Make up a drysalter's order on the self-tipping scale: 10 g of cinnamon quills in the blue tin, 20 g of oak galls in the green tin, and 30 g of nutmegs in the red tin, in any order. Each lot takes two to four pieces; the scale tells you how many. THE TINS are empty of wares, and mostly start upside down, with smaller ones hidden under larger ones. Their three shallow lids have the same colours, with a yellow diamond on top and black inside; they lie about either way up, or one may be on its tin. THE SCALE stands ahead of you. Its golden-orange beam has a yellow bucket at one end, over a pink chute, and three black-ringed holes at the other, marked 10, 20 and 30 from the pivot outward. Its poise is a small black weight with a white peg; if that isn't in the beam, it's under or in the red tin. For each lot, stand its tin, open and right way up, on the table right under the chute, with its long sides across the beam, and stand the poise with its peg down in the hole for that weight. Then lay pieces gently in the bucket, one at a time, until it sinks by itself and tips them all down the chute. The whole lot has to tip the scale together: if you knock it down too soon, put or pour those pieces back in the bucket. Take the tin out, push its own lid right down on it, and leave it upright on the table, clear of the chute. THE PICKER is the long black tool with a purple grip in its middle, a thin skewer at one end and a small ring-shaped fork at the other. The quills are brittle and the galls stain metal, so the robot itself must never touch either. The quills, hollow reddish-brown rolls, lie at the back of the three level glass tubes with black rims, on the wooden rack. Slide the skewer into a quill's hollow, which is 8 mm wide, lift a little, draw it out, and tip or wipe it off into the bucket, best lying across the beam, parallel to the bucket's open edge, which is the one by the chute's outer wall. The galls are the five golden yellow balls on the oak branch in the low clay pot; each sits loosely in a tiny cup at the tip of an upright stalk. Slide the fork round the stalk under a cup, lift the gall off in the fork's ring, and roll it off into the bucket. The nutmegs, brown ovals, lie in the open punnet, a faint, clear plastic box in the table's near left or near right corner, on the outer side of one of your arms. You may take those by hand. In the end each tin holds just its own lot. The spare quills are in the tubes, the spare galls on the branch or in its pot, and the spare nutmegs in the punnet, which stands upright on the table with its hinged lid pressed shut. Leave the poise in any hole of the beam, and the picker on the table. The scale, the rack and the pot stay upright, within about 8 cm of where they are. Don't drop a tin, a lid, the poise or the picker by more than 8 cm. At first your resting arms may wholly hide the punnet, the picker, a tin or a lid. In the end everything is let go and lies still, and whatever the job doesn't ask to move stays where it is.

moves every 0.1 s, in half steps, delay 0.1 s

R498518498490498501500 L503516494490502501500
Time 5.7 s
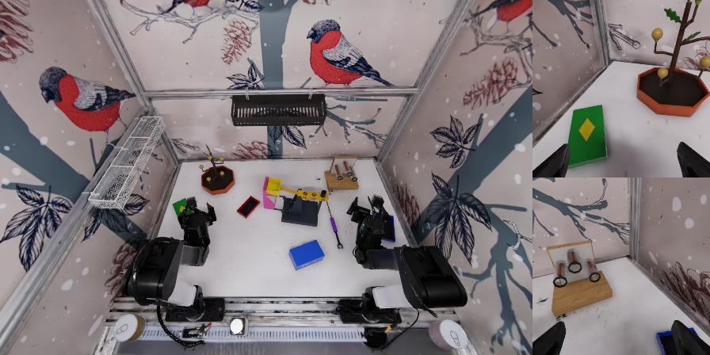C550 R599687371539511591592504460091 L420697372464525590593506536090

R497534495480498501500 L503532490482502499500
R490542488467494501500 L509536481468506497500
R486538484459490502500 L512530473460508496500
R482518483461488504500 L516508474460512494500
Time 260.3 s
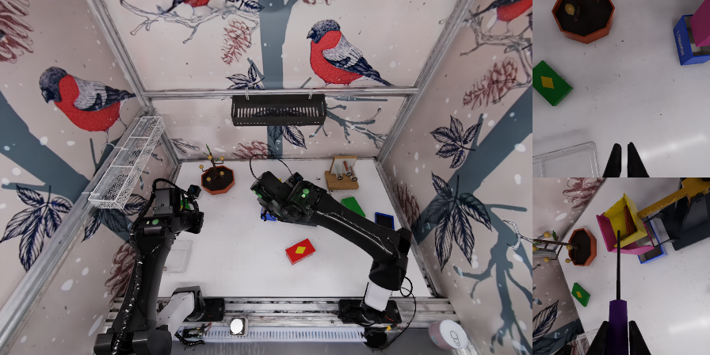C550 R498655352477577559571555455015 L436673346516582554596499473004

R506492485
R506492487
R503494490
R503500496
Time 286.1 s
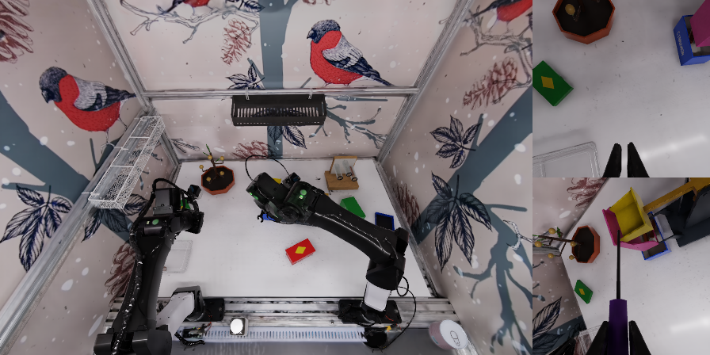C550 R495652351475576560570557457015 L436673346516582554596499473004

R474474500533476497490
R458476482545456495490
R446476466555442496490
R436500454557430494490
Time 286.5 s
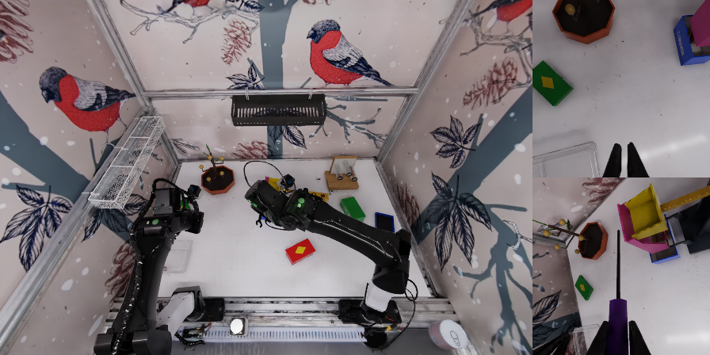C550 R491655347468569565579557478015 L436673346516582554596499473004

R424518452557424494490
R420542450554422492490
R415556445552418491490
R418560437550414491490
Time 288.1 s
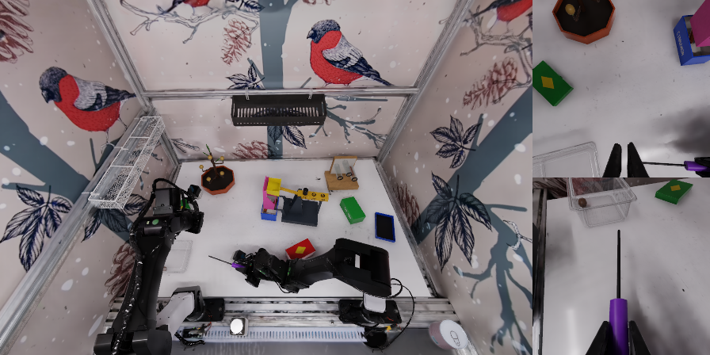C550 R467714315419552527532500595015 L436673346516582554596499473004

R494548483499490504490
R494530485499490504490
R494522485500490502490
R494514485500490502490
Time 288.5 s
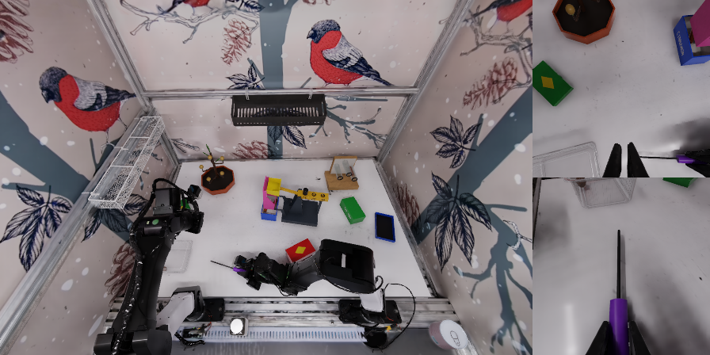C550 R468721315420553526531499595015 L436673346516582554596499473004

R496510485500492502490
R496506485499492504490
R496508485498492502490
R496508485498492502490
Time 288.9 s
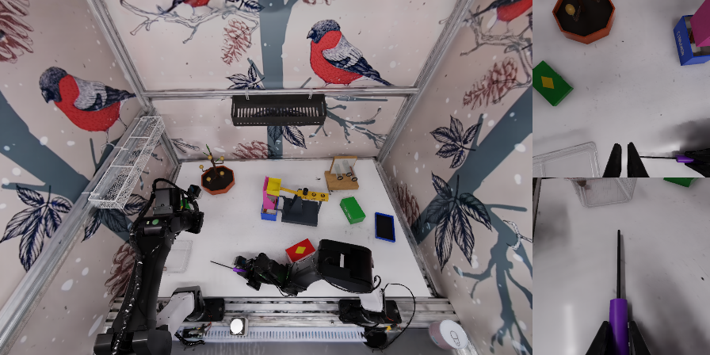C550 R468721315419553526531499595015 L436673346516582554596499473004

R496510485498492502490
R498508488498492502490
R497504490500494500490
R499500494
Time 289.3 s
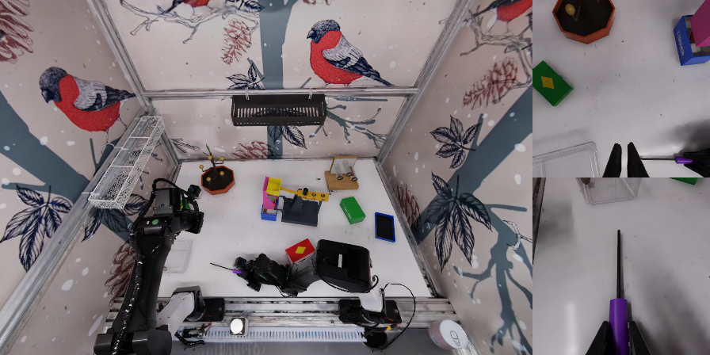C550 R468723313419553524528500596015 L436673346516582554596499473004

hold
hold
hold
hold
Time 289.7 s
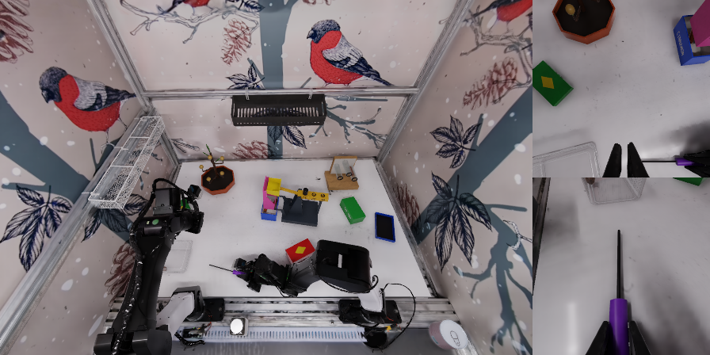C550 R467722313418553523527500596015 L436673346516582554596499473004

R500500502500500500520
R500500502500500500520
R502504500498500498515
R506508501499502496500
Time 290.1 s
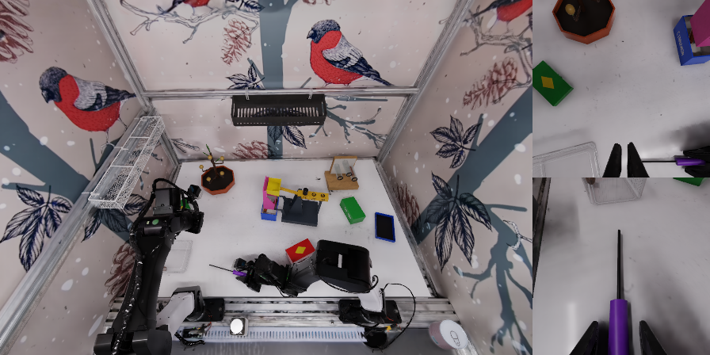C550 R467722313418553523527500596033 L436673346516582554596499473004

R512500498497500490500
R517490496496500485500
R516466502495498481500
R513444510495496477500
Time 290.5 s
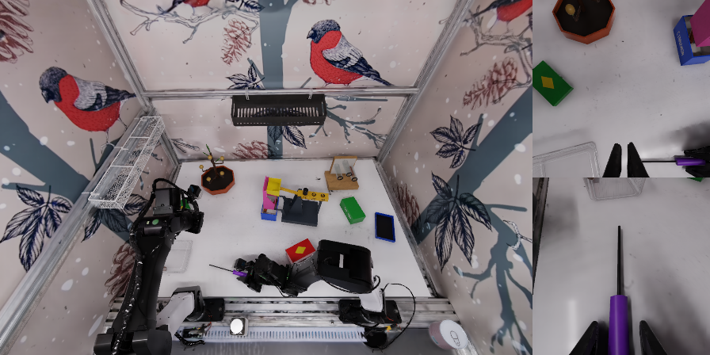C550 R469722312421557522526500596033 L436673346516582554596499473004

R486418538495492477500
R471408560493490477500
R476404583492492475500
R494406584490492470500 L500500502
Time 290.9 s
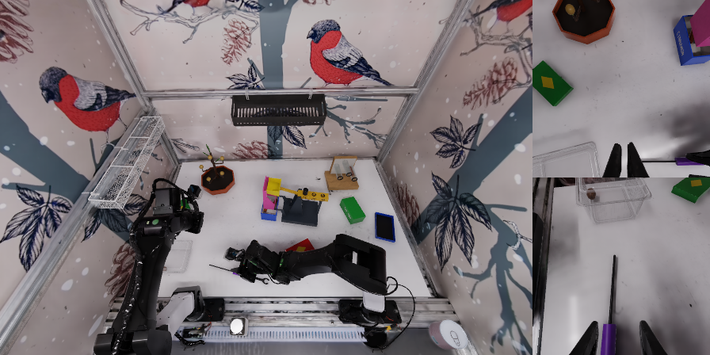C550 R461705321422560519523499597033 L436673346516582554596499473004

R515404575489490468500 L501496510504496501500
R530400569487490468500 L500494516508494501500
R552402558483492467500 L513494536520486499500
R567410550481494467500 L527498550531480496500
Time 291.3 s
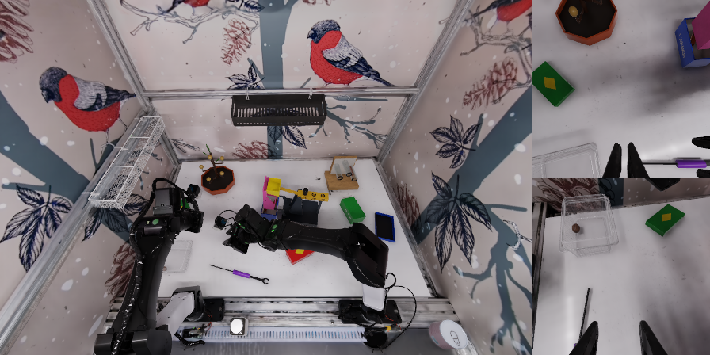C550 R458681337425563518521498598033 L436672347514581557597500475004

R588420533477496464500 L562514558542478490540
R602426523475496464500 L585518567551474485540
R618430507475500464500 L604526566553476482540
R628430496473502464500 L606522566554476480540
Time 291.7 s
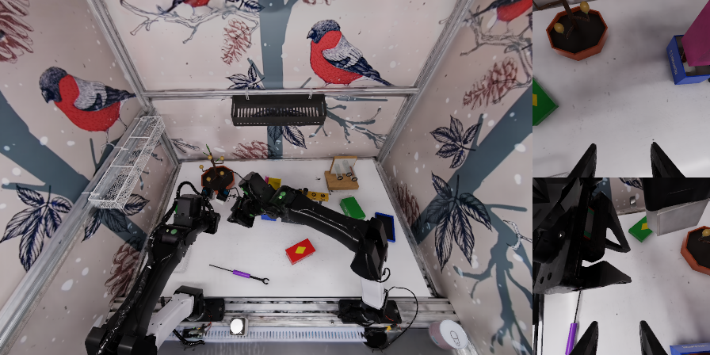C550 R468661347430570516522500598033 L452682352517571568597500476052

R640442480471506461500 L600518561552476479533
R646448471472510459500 L599516557550478477514
R649470463474518456500 L594514550548478477500
R647482463476526454500 L590512546548478477500
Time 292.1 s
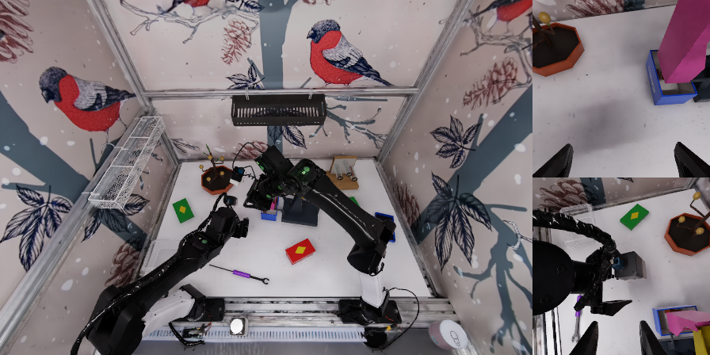C550 R484645347437576515527503596033 L470693356518560578597500478085

R625506474485536453500 L587508541546480476500
R602516491494544457500 L584508537546480476500
R576542505504554456500 L581514530542482478500
R557548512514560460500 L579524524537484481500
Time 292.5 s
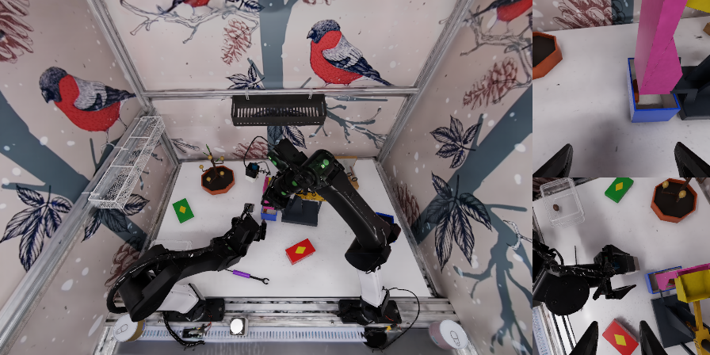C550 R497645347455586523543498590033 L485703360518547586598499480085

R541556508523558469500 L566530516530488486500
R530544515533554483500 L557526512524490491500
R538534520537550495500 L538506514517492492500
R539522524540546506500 L525496510511494494500
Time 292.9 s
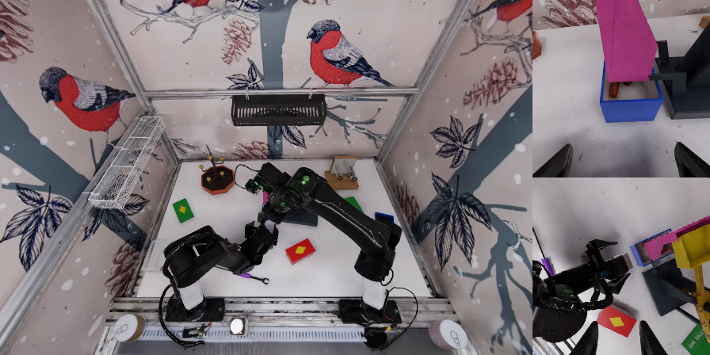C550 R501660344479591536558482580033 L495713360517542589598502481085

R559522523537544509500 L509490507507496495500
R574522519532540513500 L503494505505496497500
R605520513526536516500 L502496502504496499500
R630518511519532519500 L502496502504496499500
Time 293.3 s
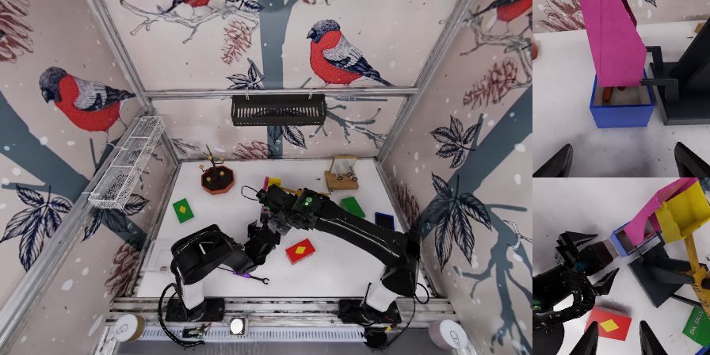C550 R512671343486586549569473568033 L496712361517540590598501481085

R655506505509528520500 L502496502
R666498498501524520500 L502498502
R662486481494516525500
R657482464490508527500
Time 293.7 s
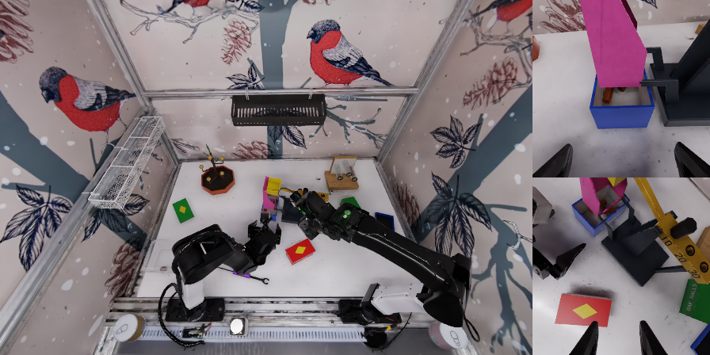C550 R539673343486584553581480554033 L496713361516539591598501482085

R642470456494504527500 L500496502
R627464450494502527500
R608472463497508522500
R598480480499514520500
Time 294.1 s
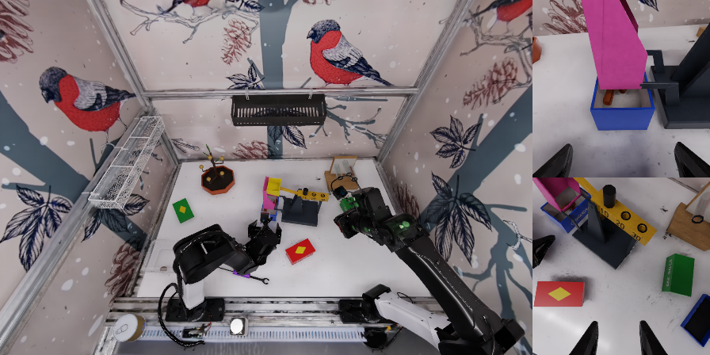C550 R565665341480579558590492542033 L496712361515538591599501483085

R582508504496518514500
R575528523495522509500
R553544524489518504500
R537546524489514504500
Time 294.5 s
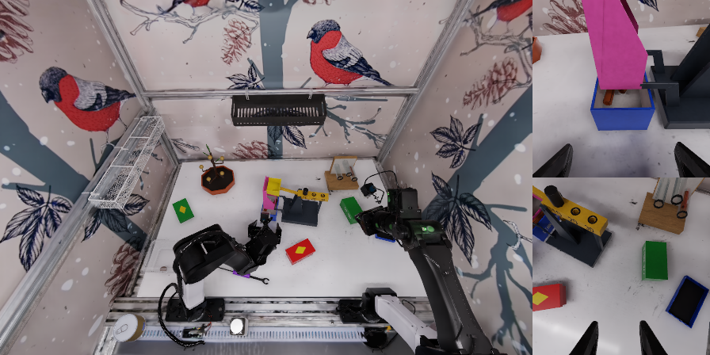C550 R579668344485579560596497528033 L496712361515538591599501483085

R520528513493508503500
R512512504498506502500
R503494496
R501494494
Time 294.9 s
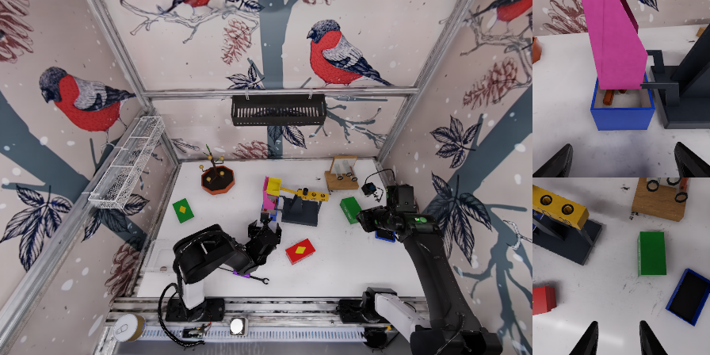C550 R581673347486582556597499525033 L496712361515538591599501483085

R501494492
R503496490
R501498490
R501500492
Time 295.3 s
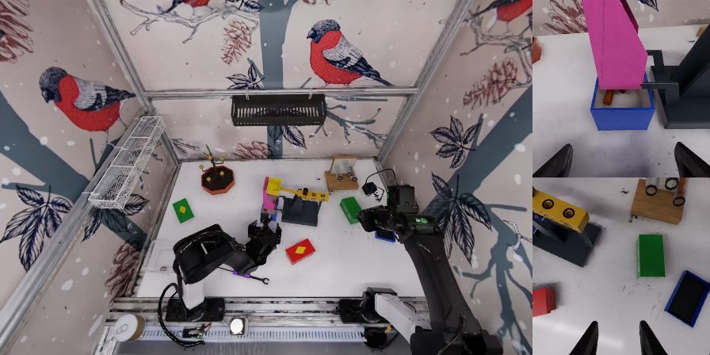C550 R581672347486580558597498525033 L496712361515538591599501483085

R501504494
R501506494
R501506496
R501504496
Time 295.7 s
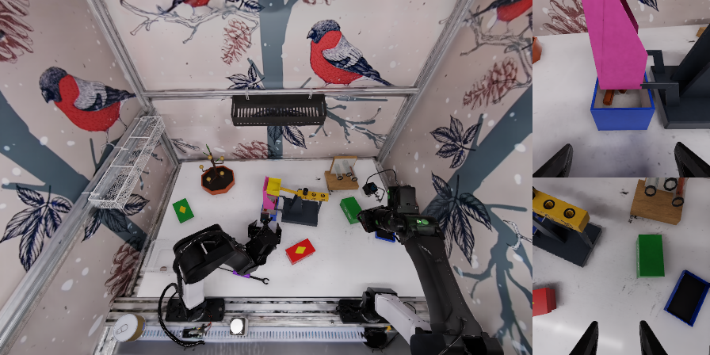C550 R581672346487581558597498525033 L496712361515538591599501483085

hold
hold
hold
hold
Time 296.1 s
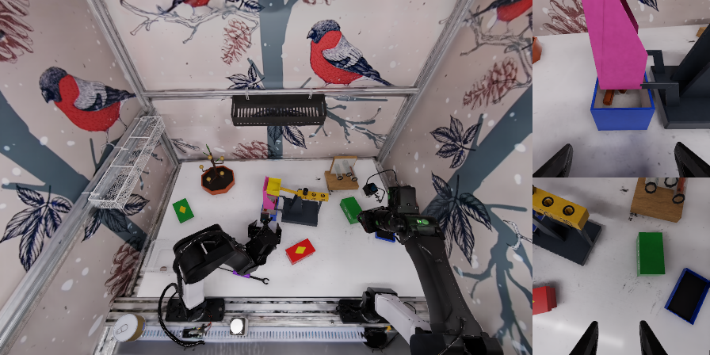C550 R581672346486581557597499525033 L496712361515538591599501483085

R500504500498500502500
R500508498496500501500
R500508498
R500506498
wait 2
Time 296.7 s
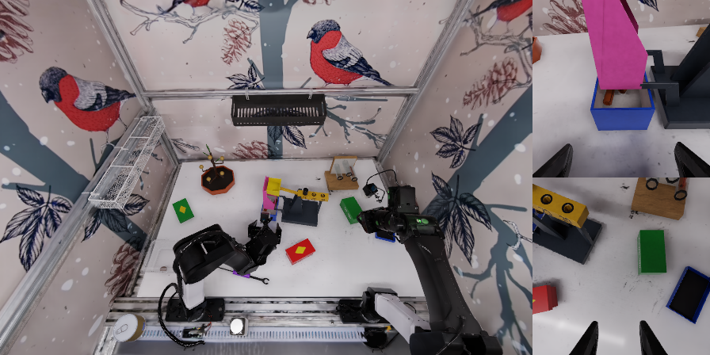C550 R581673346486582556597500525033 L496712361516538591599501483085

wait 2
L501500504
L503498507500502500500
L510504530
L515512549500504500500
L512522567
L508528568500502502500
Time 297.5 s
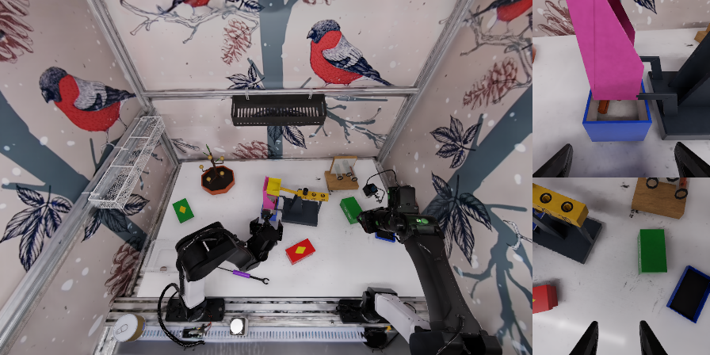C550 R581673346486582555597500525033 L498713367516538591599499483085

L507522552
L506514539502502502500
L503508521
L502506512502500502500
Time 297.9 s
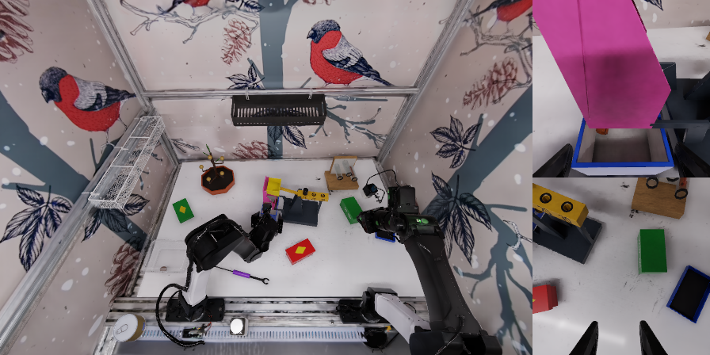C550 R581673346486582555597500524033 L499715375516538591599499483085

L499508506
L497508504
L497510504
L496510501
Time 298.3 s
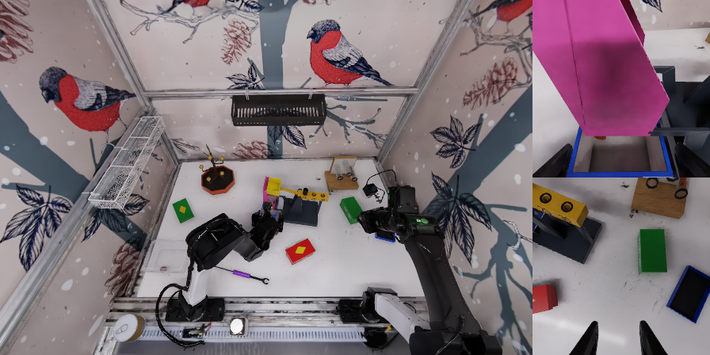C550 R581673346486582555597500525033 L499715375516538591599499483085

L496508501
L497502504
hold
hold
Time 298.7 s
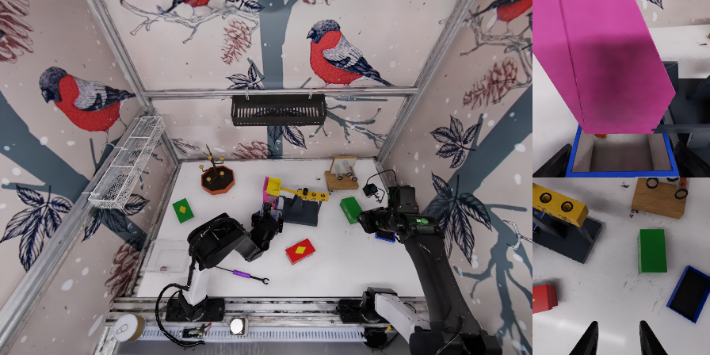C550 R581673346486582555597500525033 L499716375516538591599500483085

hold
hold
L500500500500500500476
L498500500500500500476
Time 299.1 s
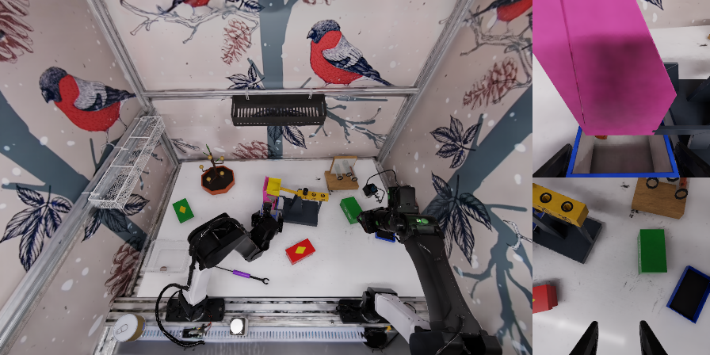C550 R581673346486582555597500525033 L499716375516538591599500483075

L498500500500500500487
L500500500500500500492
L500500498500500500492
L500500500500500500492
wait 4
L500500498
L503500494500500498490
L502502488
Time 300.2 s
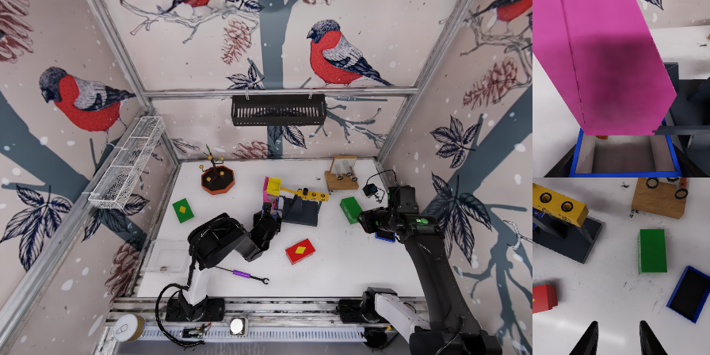C550 R581673346486582555597500525033 L499716375516538591599500483070

L499504480
L494504473502498498490
L491504464
L490506458
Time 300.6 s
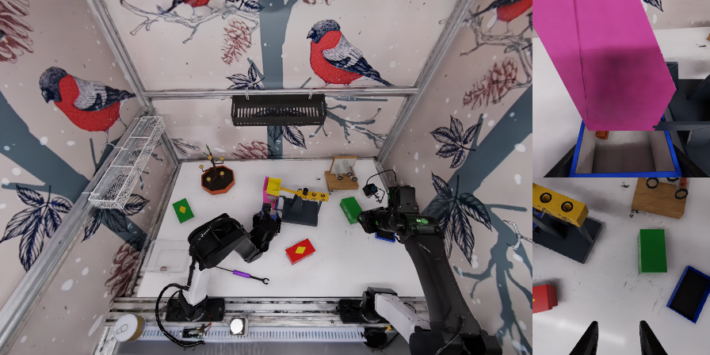C550 R581673346486582555597500525033 L498716374516536592599500483070

L489506454498496500490
L485506447
L484506443494496499490
L482508441494496499490
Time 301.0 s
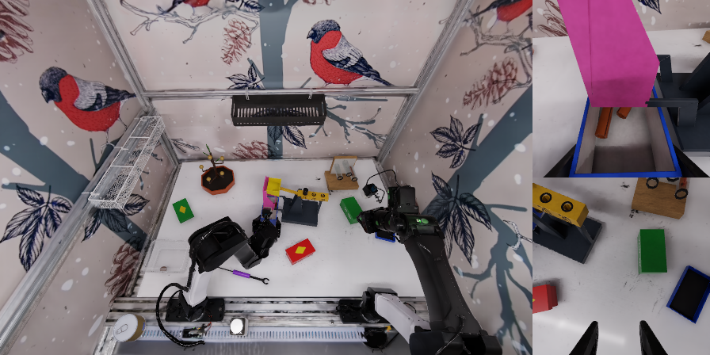C550 R581673346486582555597500525033 L498716367515535592599500484070

L480508443494496499490
L480508443494496501490
L478510444496496501490
L478510444495496503490
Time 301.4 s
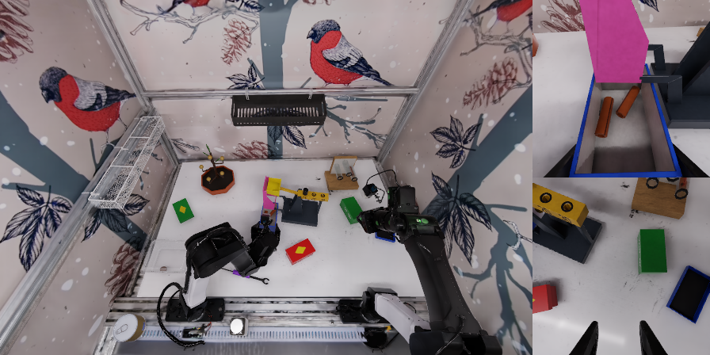C550 R581673346486582555597500525033 L497716360516536592599499483070

L476510444495494503490
L478510444493496503490
L480510444493498503490
L482510457495500503490
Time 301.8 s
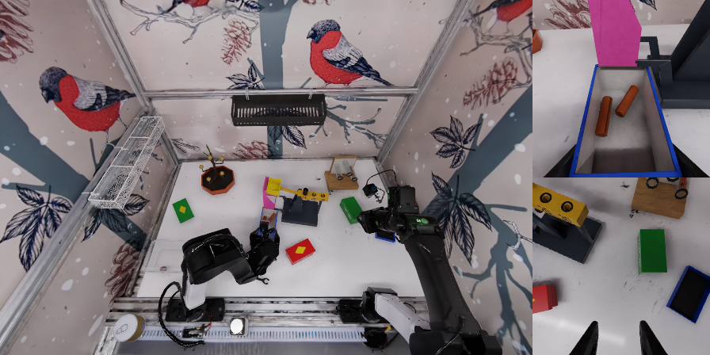C550 R581673346486582555597500525033 L496716352516536592599499483070

L484510469495500503490
L486510482
L486510486495498503490
L488510486495498503490
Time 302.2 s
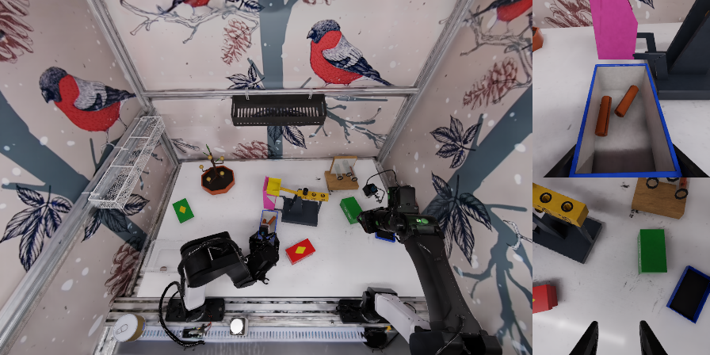C550 R581673346486582555597500525033 L496716350517536592598499483070

L488510486495498503490
L488510486495500505490
L488510488495500505490
L489510492495500505490
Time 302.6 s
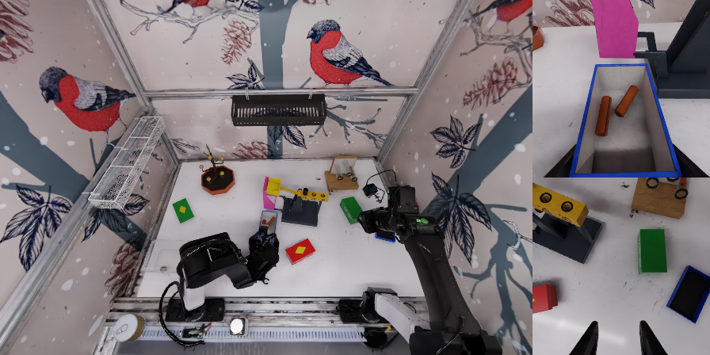C550 R581673346486582555597500525033 L495716349516536592599499483070

L493508495
L494508497
L496508497
L496508497
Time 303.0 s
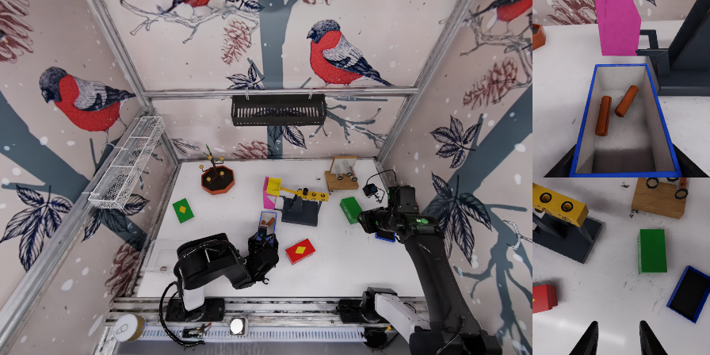C550 R581673346486582555597500525033 L495716349516537592599499483070

L496508497
L496508497
L496508497
L498506498
L498506498
L486514496497494506490
L477522493495490509490
L467516479492480513490
L458512468489472517490
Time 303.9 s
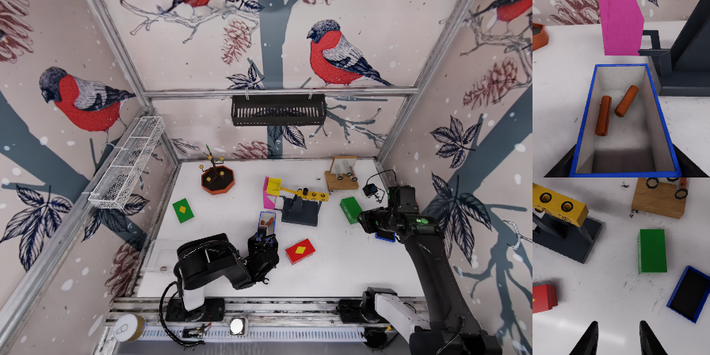C550 R581673346486582555597500525033 L493716348512537592599499487070

L451496459492470515490
L447478460496470514490
L426460479501466508490
L413442497506460503490
